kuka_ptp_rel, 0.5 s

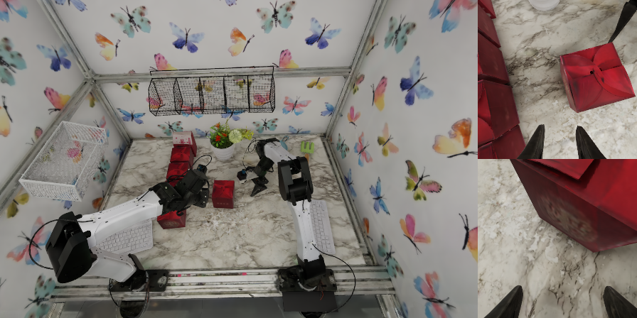R joints 16 139 113 -79 -36 -111, 368 -104 45, -36 52 -78, 85 52 -4, 81. L joints -46 82 59 -34 -16 -22, 281 82 150, 57 -17 -80, -32 -95 -2, 34. Camera -147 -82 893, 63 2 -78, 0 -100 -3

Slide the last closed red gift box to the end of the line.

R: PTP_REL {A1 5.91, A2 -0.77, A3 -0.25, A4 5.22, A5 -0.21, A6 5.49}
R: GRIP(82.1)
L: PTP_REL {A1 8.56, A2 -23.16, A3 -13.75, A4 3.30, A5 9.41, A6 12.68}
L: GRIP(38.4)
